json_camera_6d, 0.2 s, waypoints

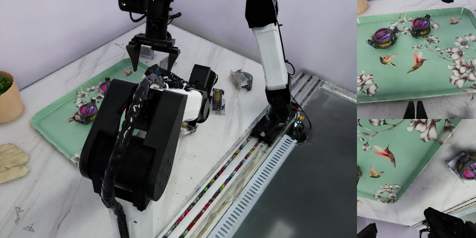R -74 -141 760, -14 89 43, 98 19 -7, 92. L -73 -31 738, -64 -7 77, 70 -48 53, 0. Camera 648, 1 -66 -75
{"right": {"position": [-0.074, -0.141, 0.760], "rotation": [0.144, -0.411, 0.900, 0.979, 0.191, -0.069], "gripper": 0.092}, "left": {"position": [-0.073, -0.031, 0.738], "rotation": [-0.330, -0.873, -0.359, 0.695, -0.482, 0.533], "gripper": 0.000}}

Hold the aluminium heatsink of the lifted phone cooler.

{"right": {"position": [-0.079, -0.141, 0.735], "rotation": [0.152, -0.378, 0.913, 0.965, 0.256, -0.055], "gripper": 0.092}, "left": {"position": [-0.082, -0.037, 0.726], "rotation": [-0.321, -0.861, -0.395, 0.665, -0.502, 0.553], "gripper": 0.000}}
